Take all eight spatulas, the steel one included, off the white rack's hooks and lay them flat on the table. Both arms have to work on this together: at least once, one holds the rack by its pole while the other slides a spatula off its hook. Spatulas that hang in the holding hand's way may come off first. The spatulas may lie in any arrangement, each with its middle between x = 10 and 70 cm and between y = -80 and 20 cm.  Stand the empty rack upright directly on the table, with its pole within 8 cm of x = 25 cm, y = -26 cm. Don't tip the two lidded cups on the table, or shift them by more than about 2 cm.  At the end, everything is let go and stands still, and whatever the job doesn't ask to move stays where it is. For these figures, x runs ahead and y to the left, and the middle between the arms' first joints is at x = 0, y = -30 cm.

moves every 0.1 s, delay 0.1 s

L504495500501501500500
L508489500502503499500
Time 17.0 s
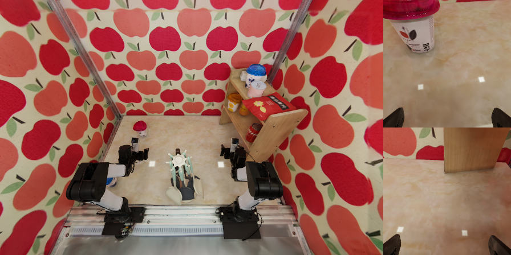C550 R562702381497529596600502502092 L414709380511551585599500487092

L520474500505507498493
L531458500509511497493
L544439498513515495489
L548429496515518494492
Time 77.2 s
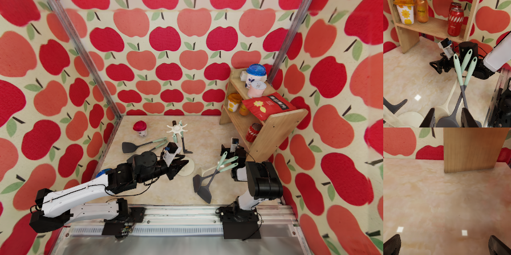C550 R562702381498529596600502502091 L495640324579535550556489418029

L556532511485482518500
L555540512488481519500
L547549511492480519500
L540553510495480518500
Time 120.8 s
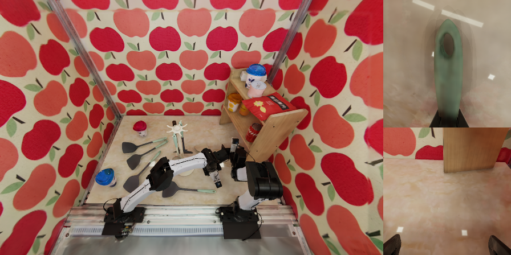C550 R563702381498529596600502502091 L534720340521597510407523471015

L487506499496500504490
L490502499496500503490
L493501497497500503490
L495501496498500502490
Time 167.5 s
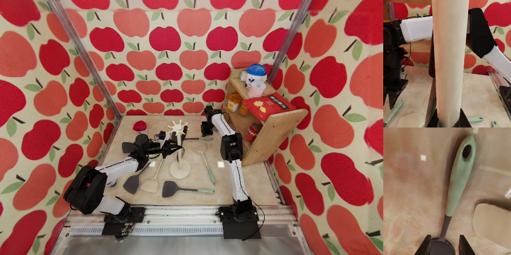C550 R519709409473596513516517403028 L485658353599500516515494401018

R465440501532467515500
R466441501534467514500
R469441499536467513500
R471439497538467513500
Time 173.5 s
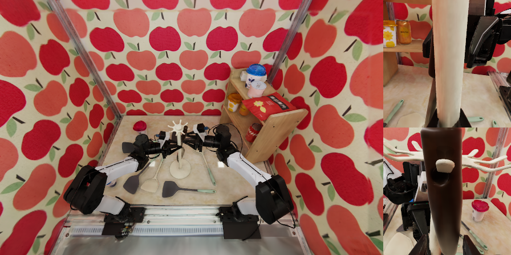C550 R488645354402499518518497598036 L485658353599500516515494401018

R496491504505501501500
R496491503504500501500
R496492503504500500500
R496493502504500500500
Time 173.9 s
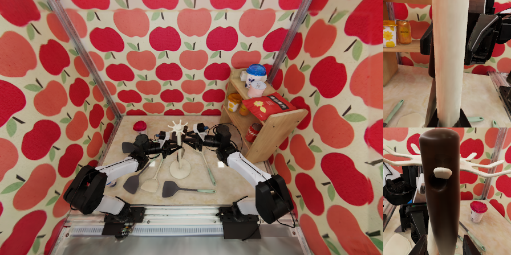C550 R488644355402498518518496598036 L485658353599500516515494401018

R497496501
hold
R500502501
hold
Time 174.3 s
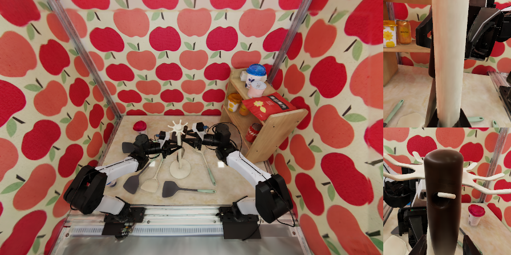C550 R487643355402498518518492598036 L485658353599500516515494401018

hold
hold
R500501500499500500481
R499501500499500500481
R499501500499500500490
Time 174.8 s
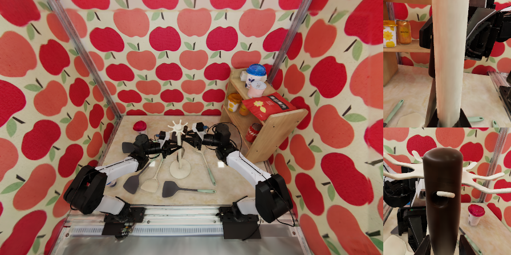C550 R487643355402498518518492598025 L485658353599500516516494401018

hold
R500500503503500499500
R500500505507500498500
R501499507511500498500
R502499508513500497500
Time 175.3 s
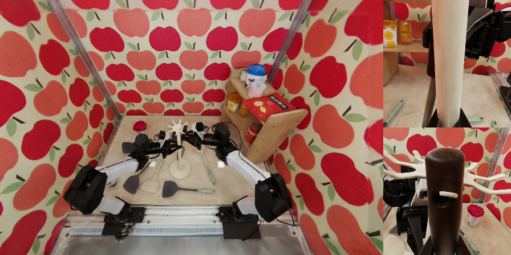C550 R487643356402498518518489598021 L485658354599499516516494401018

R503500507512500496500
R504500505510500494500
R505501503506500493500 L501500498
R506502501503500492500 L501501498
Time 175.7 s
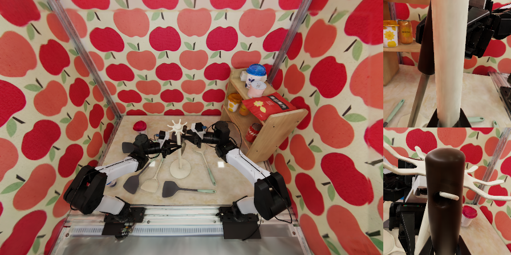C550 R487642358402500518517479596021 L485658354599499516516494402018

R507502499501499491500 L501501498
R508503498500499490500 L501501497
R507503496498500491500 L502501497
R507503494497500492500 L502501497
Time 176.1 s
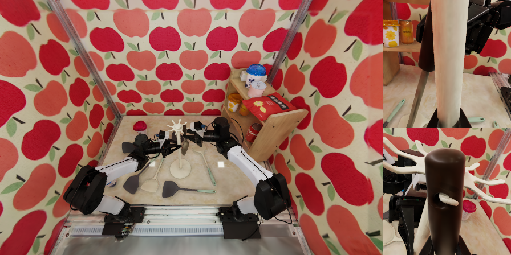C550 R488643358402508517515477596021 L484658354599499517517493402018

R506503492494501495500 L502501497
R505503491491502497500 L502501497
R504503490489502500500 L502501497
R504503490486503501500 L501501498
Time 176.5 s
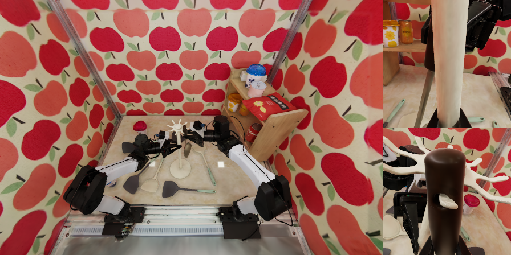C550 R489643357402514517514481597021 L485658354599499517517493402018

R502503489485503502500 L501501498
R502503489485503502500 L501501498
R502502490487503502500 L501501498
R502502491489503502500 L501501498
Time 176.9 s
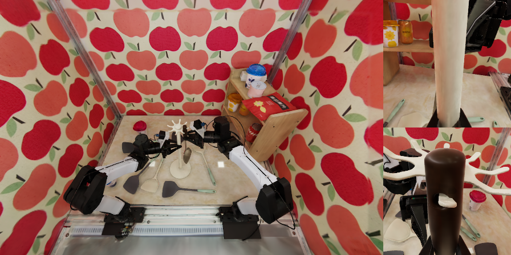C550 R489643355403515517516494598021 L485658354599499517517494402018

R502502493492502502506 L501501498
R503502495495502501507 L501501498
R502502497498502502511 L501501498
R501502496500503504507
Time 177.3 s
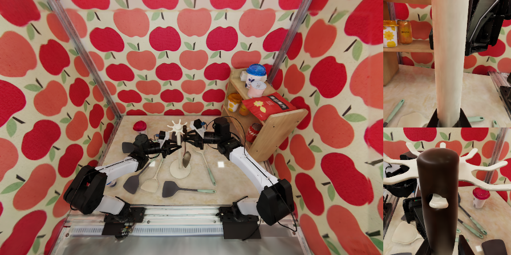C550 R489644354403515518518501598028 L485658354599500516516494401018

R500502496501504506500
R498499497503505508500
R497494499505506510500
R497492500506506511500
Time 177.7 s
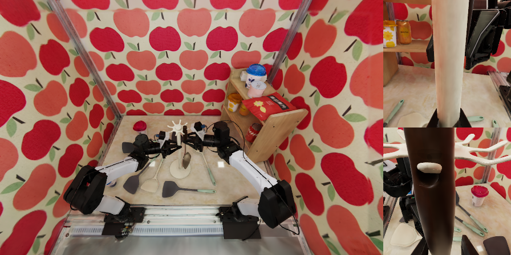C550 R489647354403512522523504597033 L485658353599500515515494401018

R497490501506506511500
R498488501506506511500
R499488500506505509500
R500489499505504507500
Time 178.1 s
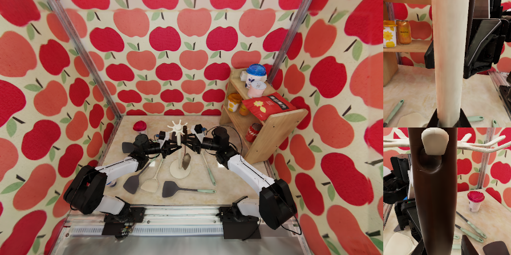C550 R487648354404504528528504596033 L485658353599500515515495401018

R501489499505502505500
R501490498504501504500
R501493497503500502500
R501495497
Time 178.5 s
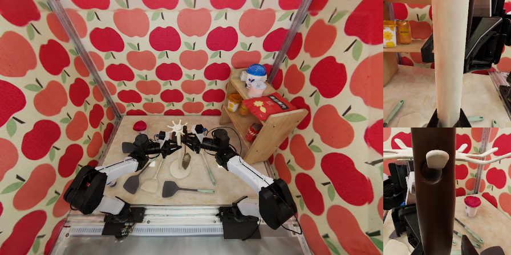C550 R487646355405500530530502595033 L485658353599500515515495401018

R501497497
R501499498
hold
hold
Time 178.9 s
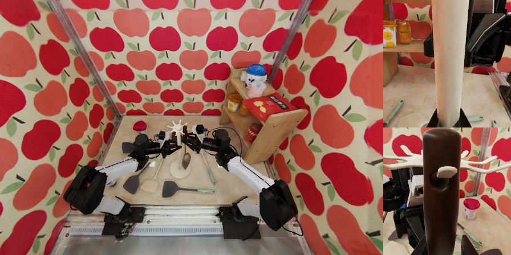C550 R487645354405498530530501595033 L485658353599500515515495401018

hold
hold
R500500499499500500466
R499500498499500501466
R500500500499501500480
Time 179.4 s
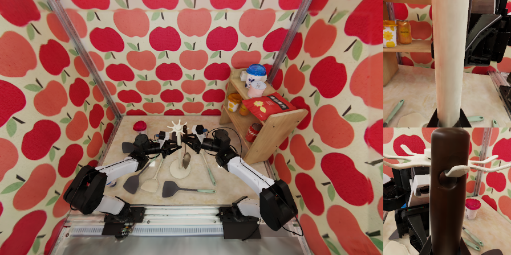C550 R487645354405498530530501595021 L485658353599500515515494401018

R500500500499500500480
R504499499499496497480
R507498498499491493490
R509496497499489490490
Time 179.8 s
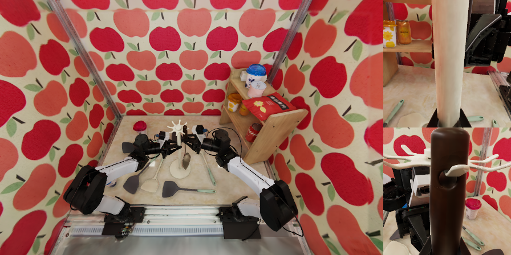C550 R487645353404499529529501596021 L485658353599500515515495401018

R509495496500489488490
R509496497500492488490
R509498497499495487490
R510497497499496487490
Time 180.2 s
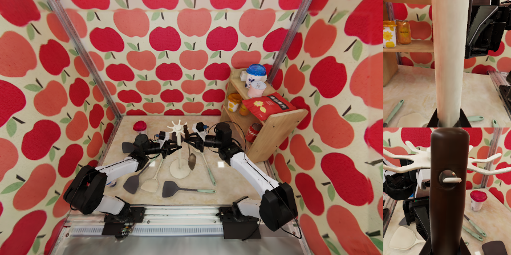C550 R490645353403509522522501598021 L485658353599500515515495401018

R510497497499497488490
R512495497500497488490
R513494497500497489490
R515492497500497489490
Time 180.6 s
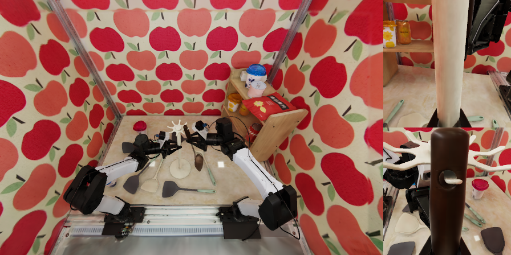C550 R493645352405524520521501598021 L485658353599500515515495401018

R516490497501497490490
R517489497501498491490
R517488496501498491490
R519488495501497492490
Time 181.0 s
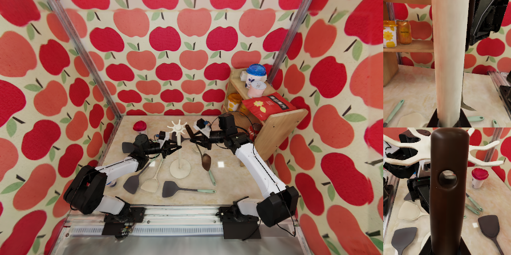C550 R498643351408535519521501598021 L485658354599500516516495401018

R521487495500497492490
R521488495500497494490
R519491493499497495490
R513497492497497497490
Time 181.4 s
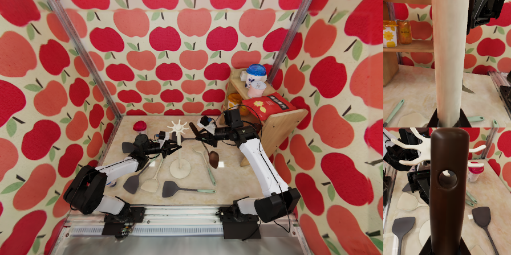C550 R505639351411541521521497598021 L485658354599500516516494401018

R508499493497496498490
R504498495498496500490
R502496497499497501490
R501495498499497502490
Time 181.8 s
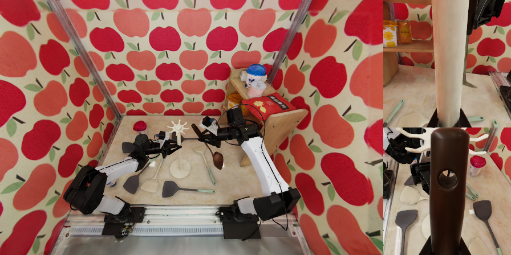C550 R508640350413545519520498598021 L485658354599500516516494401018

R500494498499498502490
R500493498499498503490
R499493499500498503490
R499493499500498503490
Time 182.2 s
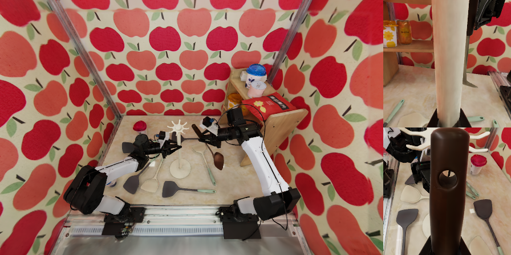C550 R508640350413546519520498598021 L485658354599500516516494401018

R498495499500498502490
R499497499
hold
hold
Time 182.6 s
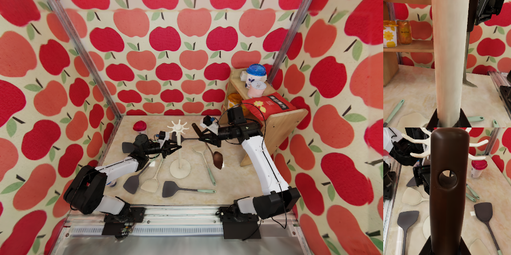C550 R508639350412544517518498598021 L485658354599500516516494401018

hold
hold
hold
R504502505498503499490 L500500500500500500514
R507504510497506497490 L500500500500500500513
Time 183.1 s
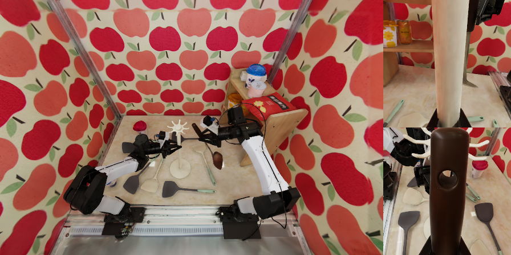C550 R508638350412544517518499598021 L485659354599500516516493401020

R516509523494514494490 L500497500502500500526
R525513535491521490490 L501483500508501497518
R531529545484527485490 L501478499510502496525
R534543549478530482490 L501478499510502496517
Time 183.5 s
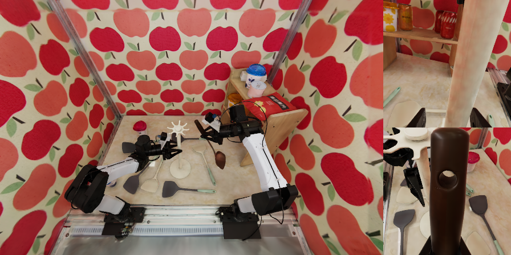C550 R512640356416548524529503596021 L485664354598505517518485403051

R532561543472531480490 L490479497510501496509
R532572538469531478490 L479482495508501497500
R531578529468529476490 L463487492506501498500
R531581524469528475490 L452495488503502499500
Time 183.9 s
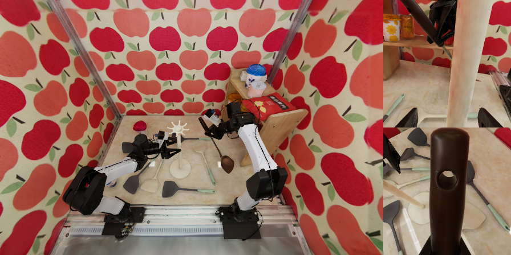C550 R520657370433568528554519582021 L481659355598501518518491402063

R534583516470527473490 L456502478501503500506
R537583510470527471490 L464504469500504501506
R543581504472527469490 L481504472500505501500
R549579501473526467490 L491504481499505501500
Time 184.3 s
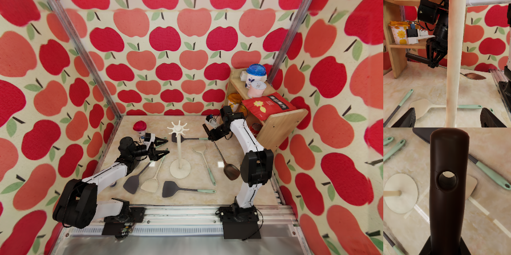C550 R528682377456588518577526559021 L467657350598499520520495402069

R551570498478524469490 L497508491497504501500
R552563496481522471490 L498511495496502501500
R544553494486518476490 L498511497496501501500
R538549493489514480490 L498510498496501501500
